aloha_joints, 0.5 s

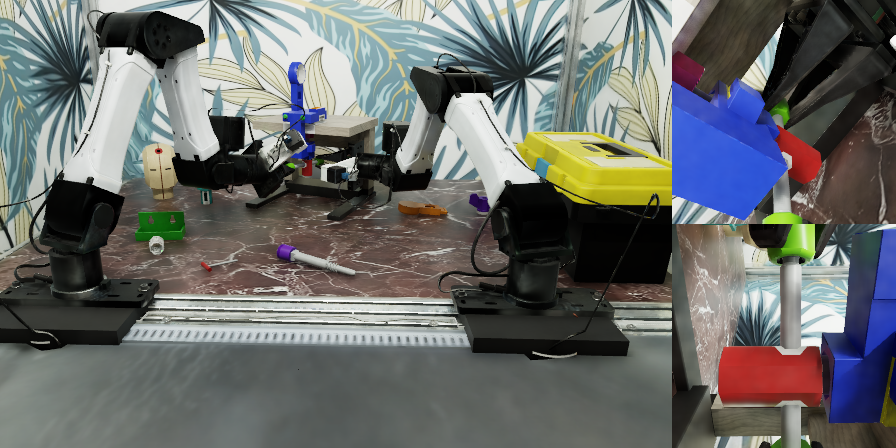R joints 18 147 89 59 -53 -90, 528 6 94, 33 94 1, 0 -1 100, 17. L joints -23 120 45 67 9 50, 456 75 95, 82 -54 -16, -47 -49 -73, 16. Camera -658 -73 354, 95 4 -32, 4 -100 0
[-0.408, 2.100, 0.781, 1.169, 0.161, 0.877, 0.17, 0.310, 2.568, 1.555, 1.030, -0.922, -1.574, 0.18]

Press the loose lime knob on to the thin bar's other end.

[-0.414, 2.111, 0.811, 1.146, 0.152, 0.872, 0.00, 0.310, 2.561, 1.560, 0.995, -0.913, -1.581, 0.00]
